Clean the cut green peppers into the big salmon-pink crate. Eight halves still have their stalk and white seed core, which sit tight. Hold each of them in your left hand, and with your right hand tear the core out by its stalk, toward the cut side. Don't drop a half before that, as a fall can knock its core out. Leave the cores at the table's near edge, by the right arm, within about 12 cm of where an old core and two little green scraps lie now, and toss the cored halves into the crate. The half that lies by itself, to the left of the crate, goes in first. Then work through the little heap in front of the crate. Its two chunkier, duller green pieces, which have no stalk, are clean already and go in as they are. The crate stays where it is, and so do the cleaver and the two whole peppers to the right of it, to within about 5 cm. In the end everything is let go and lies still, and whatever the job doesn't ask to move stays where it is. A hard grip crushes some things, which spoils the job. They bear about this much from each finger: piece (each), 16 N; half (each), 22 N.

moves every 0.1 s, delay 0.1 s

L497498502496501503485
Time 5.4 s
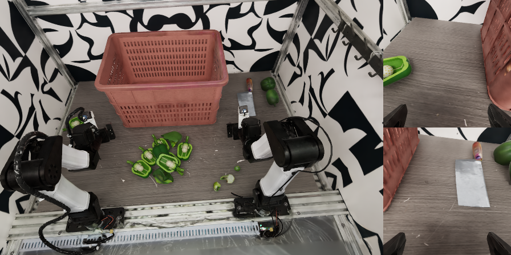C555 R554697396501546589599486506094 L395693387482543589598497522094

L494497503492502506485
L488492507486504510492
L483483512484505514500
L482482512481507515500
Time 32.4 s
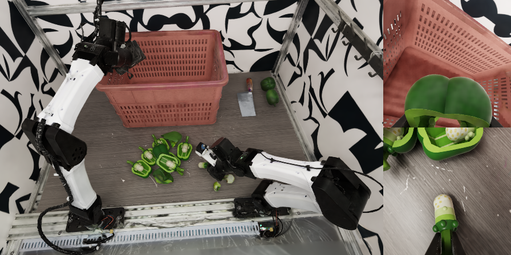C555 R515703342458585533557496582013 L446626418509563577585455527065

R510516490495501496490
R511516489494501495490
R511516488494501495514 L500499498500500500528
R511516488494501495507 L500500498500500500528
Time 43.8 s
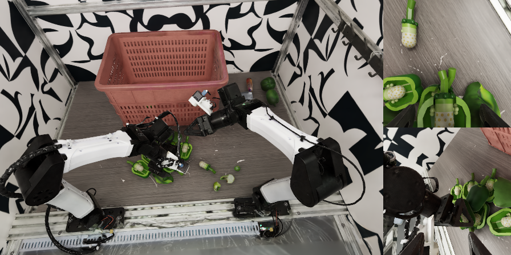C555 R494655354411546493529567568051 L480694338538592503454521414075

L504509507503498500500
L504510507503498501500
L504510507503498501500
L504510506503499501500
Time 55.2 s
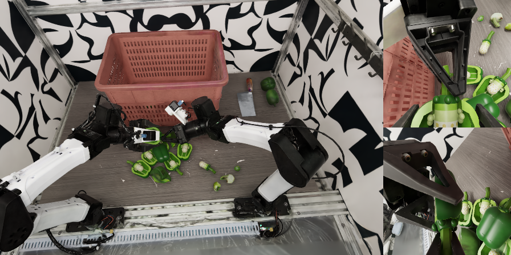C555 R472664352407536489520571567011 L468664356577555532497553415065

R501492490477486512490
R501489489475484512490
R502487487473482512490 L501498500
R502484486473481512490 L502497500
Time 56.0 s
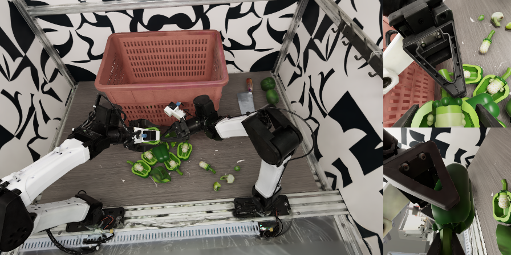C555 R470662350409509459495594533011 L468664356577555532498553415065

R506495492498495502490
R505500494498496500490
R505502495498497500490
R504502496
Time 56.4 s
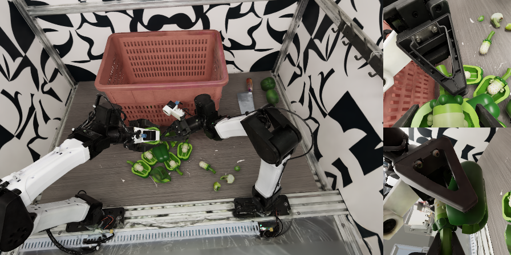C555 R471659348411506455490595531011 L468664356577555532497553415065

R503503498
R502503499
R501503500
R501502500
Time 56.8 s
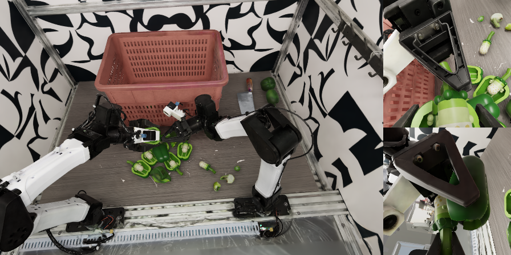C555 R472660348412506453490595530011 L468664356577555532497553415065

hold
hold
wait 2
R510500500506503498490
R520500498512505497490
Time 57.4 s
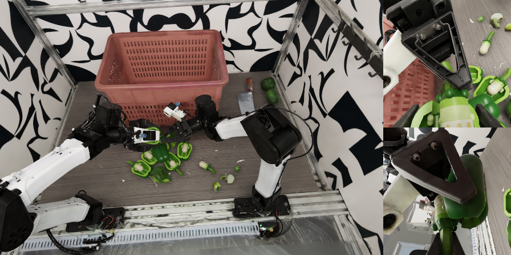C555 R472660348412506454491595530011 L468664356577555532497553415065

R531500496519508495490
R537501495524509494490
R535511492524508489490 L499487504499498501500
R533520491523506486490 L497474508498496501500
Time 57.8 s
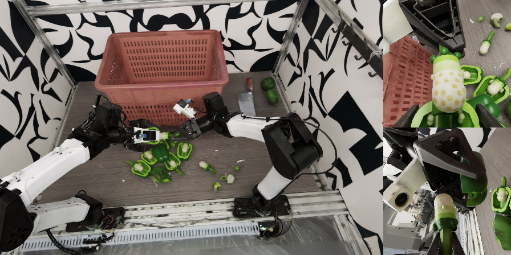C555 R482658348408515463495588548011 L468664356577555532497553415065

R525524489520504484490 L496460513499494501500
R521523489518503484490 L495455516498492502500
R517521490517502485490 L492461516495490503500
R513517492512501488490 L491479513493490504500
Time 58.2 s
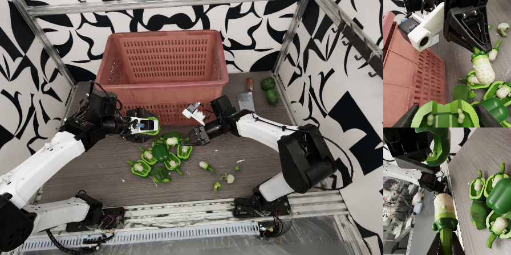C555 R490663346410534474509574567011 L469647359578552535500556417065

R513519492510501488490 L490484513492490505500
R514522491510501487490 L489482514492489505500
R516522489511501486490 L489471518493488505500
R513516490509501489490 L490476515495489504500
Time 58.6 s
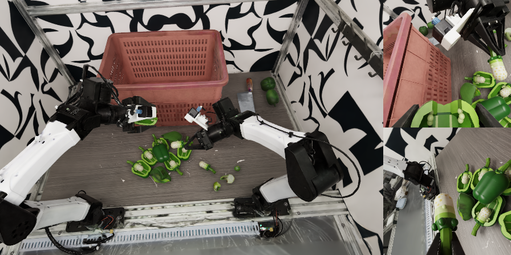C555 R493668345412544479515566574011 L468639362575555537503553415065

R513516491509500488490 L490478515494489504500
R514519490509500487490 L489480515493489504500
R515522489511500485490 L489473520493488504500
R512518489508499488490 L490479517494489503500
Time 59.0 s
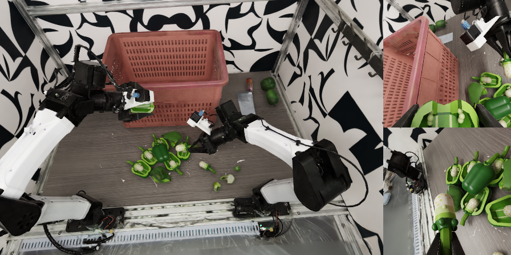C555 R497671344417553487523555580011 L466628365572556541508552415065

R512517490509499487490 L489481519494489504500
R513518491509499486490 L488484523493488504500
R516521488510499485490 L487478531493486504500
R513517490508499488490 L488486525494487504500
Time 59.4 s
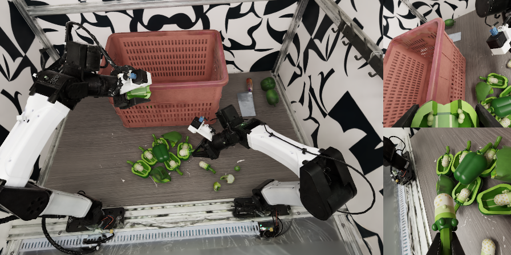C555 R500676341423564494528542586011 L465615372568557546515551415065

R514518491508499487490 L487494529494487504500
R515519491509499486490 L485501535493486504500
R517521489510499484490 L484500546493484503500
R514516491508499487490 L487503538494486503500
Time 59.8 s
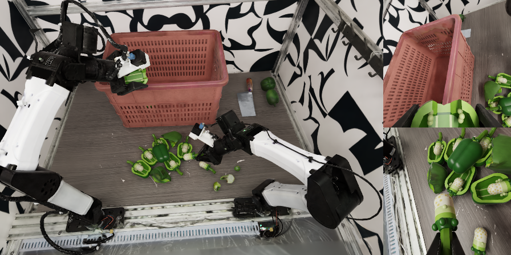C555 R504680339430571500531530590011 L462610382563559551522549416065

R514516493508499486490 L487511536495487503500
R516518494508499485490 L487516536495488503500
R518521491509499483490 L486517545497487502500
R516517493507499486490 L488515540497488502500
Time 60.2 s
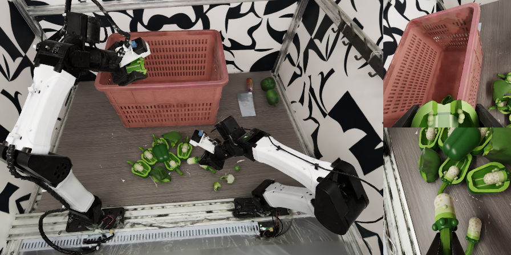C555 R507684338437577505532520593011 L460612390559561553527547416065

R515516494508499486490 L489519540498488501500
R515517496509499485490 L489518542500489501500
R516520494510499483490 L488519548501488501500
R514516496508500485490 L489517542501489501500
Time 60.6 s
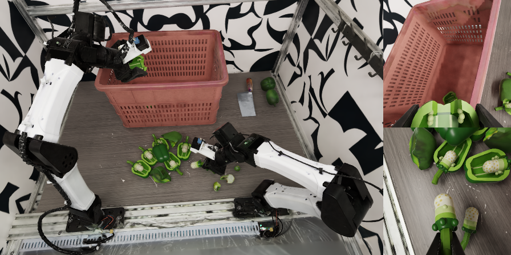C555 R510688336445583511532508594011 L457618399554564555533544416065

R513519499505501489490 L490519544501489501500
R512523500503502492490 L490517544502489500500
R511527499502502494490 L489517547503489500500
R506521500503501496490 L489514542503489500500
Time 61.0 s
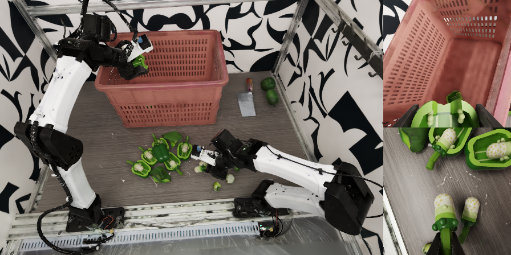C555 R513694334454587514531501595011 L456625409550565557538542418065

R502518503503500499504 L491509531503491501500
R500517504504500500500 L493500520503493500500
R500518503 L494495514504494500500
R500515503 L494495513503495500500
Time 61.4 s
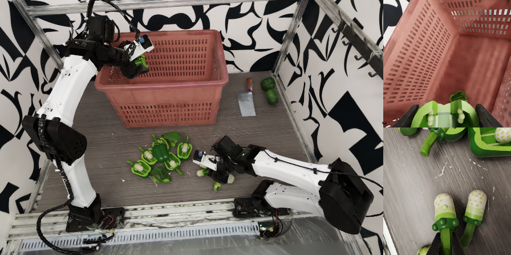C555 R515702333455588515532500595011 L454628415548565559541542419065

R500510504 L494498512503495501500
R501509504 L494499511502495501500
R504511501 L494501510501496501500
R506514499 L495502508501497500500
